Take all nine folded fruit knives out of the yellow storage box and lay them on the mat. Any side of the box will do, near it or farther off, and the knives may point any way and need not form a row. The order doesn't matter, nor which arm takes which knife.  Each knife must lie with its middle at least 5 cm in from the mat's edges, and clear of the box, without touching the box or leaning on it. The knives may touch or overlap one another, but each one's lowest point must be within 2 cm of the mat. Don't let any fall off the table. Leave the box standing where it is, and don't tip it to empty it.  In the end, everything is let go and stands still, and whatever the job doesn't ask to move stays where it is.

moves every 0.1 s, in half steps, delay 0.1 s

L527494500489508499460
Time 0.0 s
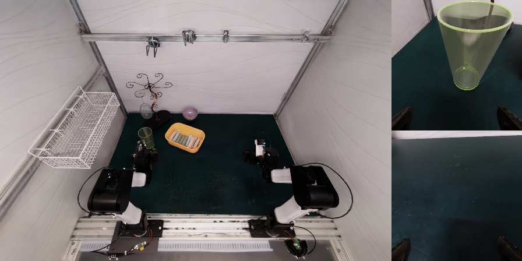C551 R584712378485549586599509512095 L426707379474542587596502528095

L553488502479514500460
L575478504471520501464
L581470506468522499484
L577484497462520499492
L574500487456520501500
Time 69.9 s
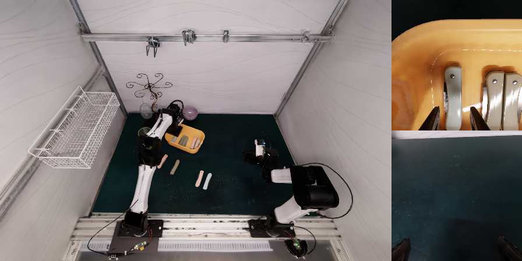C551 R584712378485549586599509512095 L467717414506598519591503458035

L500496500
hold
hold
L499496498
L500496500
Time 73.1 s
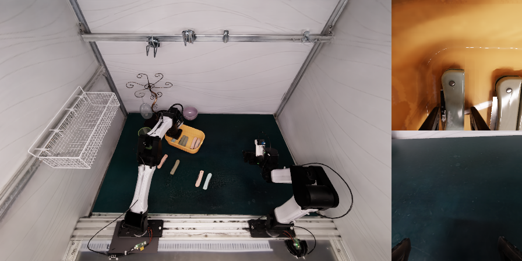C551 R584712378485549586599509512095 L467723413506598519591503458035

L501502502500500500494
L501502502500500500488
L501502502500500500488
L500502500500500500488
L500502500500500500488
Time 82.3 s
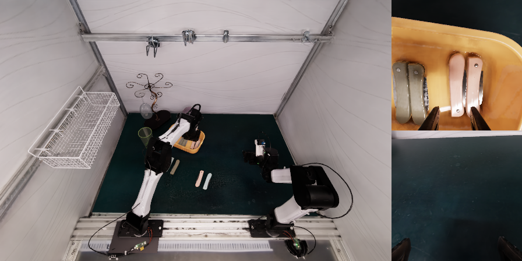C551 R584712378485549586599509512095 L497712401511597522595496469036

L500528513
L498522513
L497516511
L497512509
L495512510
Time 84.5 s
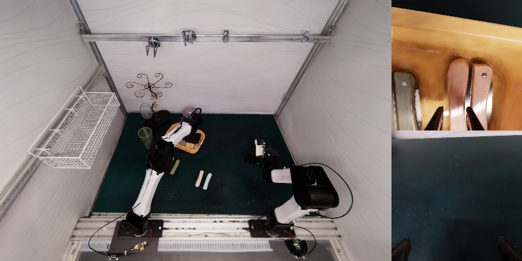C551 R584712378485549586599509512095 L497720401509597522595498469027

hold
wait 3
L499502498
L499504498
L499510498
L500510500
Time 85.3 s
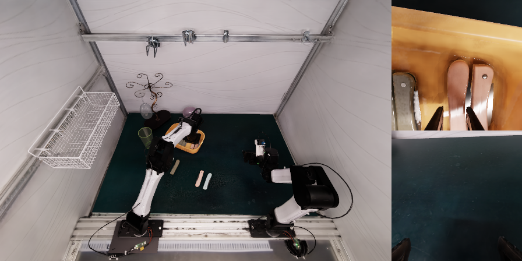C551 R584712378485549586599509512095 L497721401509597522595498469027

L501512502
L501506504
L503506501
L502506499
L502506499
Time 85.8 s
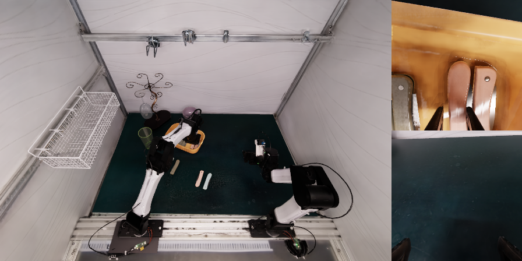C551 R584712378485549586599509512095 L497722402509597523595499469027

L499506498
L499504498
L501504497
L501504497
L499504498
L499504498
L501504497
L501504497
L499504498
L499504498500500500494
L499504498500500500494
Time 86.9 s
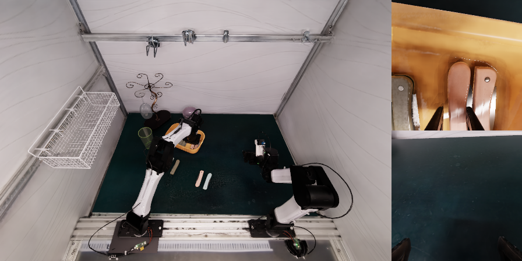C551 R584712378485549586599509512095 L497722402509597524595498469026

L497504499498500501488
L496504499498500501489
L496504499498500501490
L497504499498500501494
L497504499498500501494
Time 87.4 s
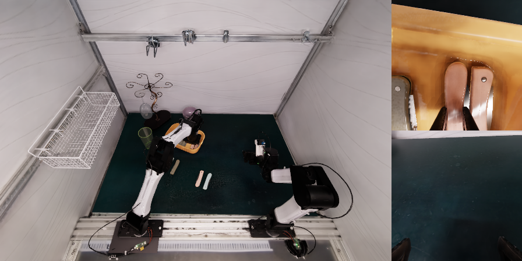C551 R584712378485549586599509512095 L497722402510597524595498469019

L498482501498500501494
L500462500498500501504
L501442502
L503424503
L504412507
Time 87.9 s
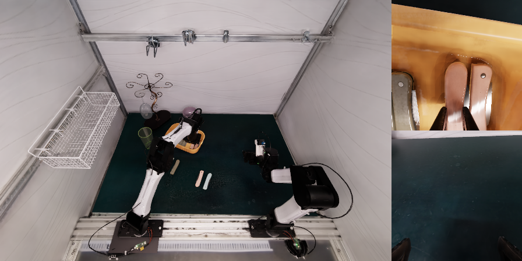C551 R584712378485549586599509512095 L497719401509597522595498469019

L503412503
L499416498504502499500
L498420492504502499500
L495424470500500500500
L497418457500500500500
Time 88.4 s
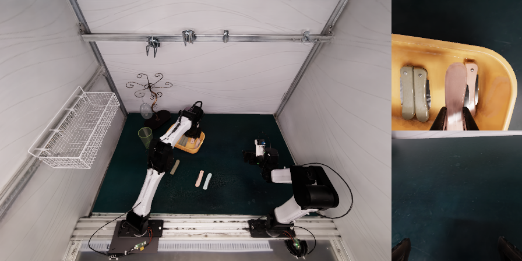C551 R584712378485549586599509512095 L498707402510597523595498469019

L497424436502502499500
L502420420506502498500
L505418415511504495500
L511418429518502490500
L511430436520502490500
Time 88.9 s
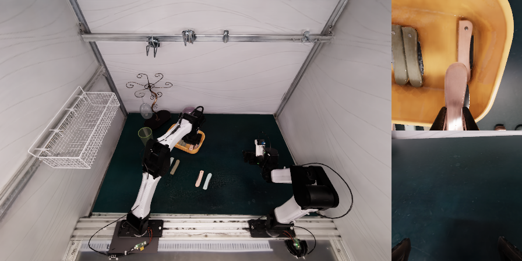C551 R584712378485549586599509512095 L496705386505599514594500467019

L510440438520500490500
L508444439520500490500
L511444440520500490500
L511446440520500490500
L511450440520500490500
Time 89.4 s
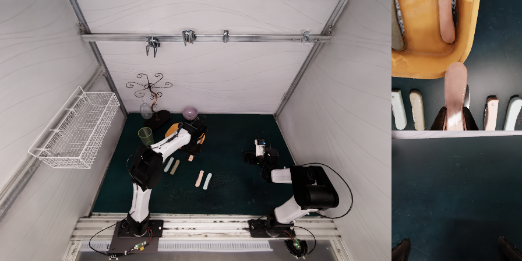C551 R584712378485549586599509512095 L496703366506599515593500463019

L509466441518500490500
L508478445516500491500
L508496453515498489500
L511508461515498489500
L511518469517498488500
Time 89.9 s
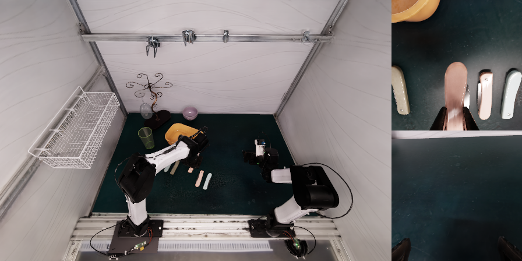C551 R584712378485549586599509512095 L496708352506599515592501461019

L515516483517498488500
L518498498519498486500
L521492512519496486500
L520488517519496486500
L519490515517498486500
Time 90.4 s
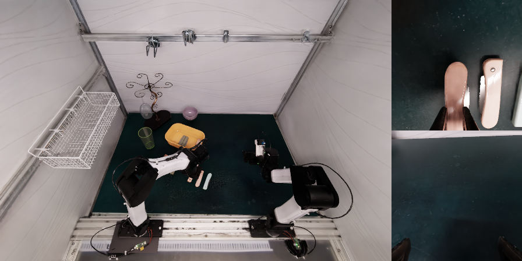C551 R584712378485549586599509512095 L495718345506599515592501461019

L517490514515498489500
L517486514515498489500
L517480515513498489500
L516480516512498492500
L514484517512498492500
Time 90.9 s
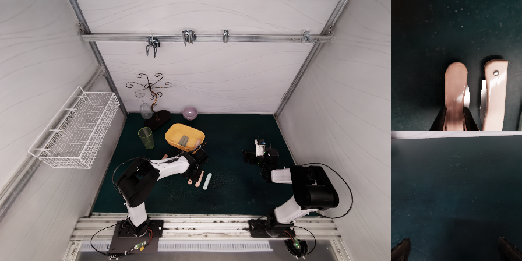C551 R584712378485549586599509512095 L495722344508598518592500461019

L514486517510500493500
L511490513510500493500
L511494513508500493500
L511494513508500493500
L511494513509500495500
